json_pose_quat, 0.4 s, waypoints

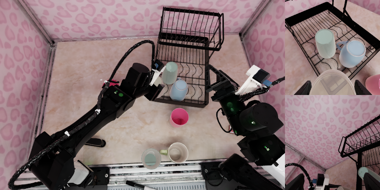R 292 -182 380, 97 26 3, 20 -65 -73, 90. L 356 -16 197, 51 -60 -62, -74 -67 4, 61. Camera 27 52 860, 38 -1 -93, -4 -100 -1
{"right": {"position": [0.292, -0.182, 0.380], "rotation": [0.370, -0.670, 0.192, -0.615], "gripper": 0.090}, "left": {"position": [0.356, -0.016, 0.197], "rotation": [0.191, 0.826, -0.360, 0.390], "gripper": 0.061}}

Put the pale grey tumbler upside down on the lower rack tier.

{"right": {"position": [0.296, -0.190, 0.395], "rotation": [0.350, -0.666, 0.188, -0.631]}, "left": {"position": [0.360, -0.023, 0.179], "rotation": [0.172, 0.827, -0.384, 0.373], "gripper": 0.020}}
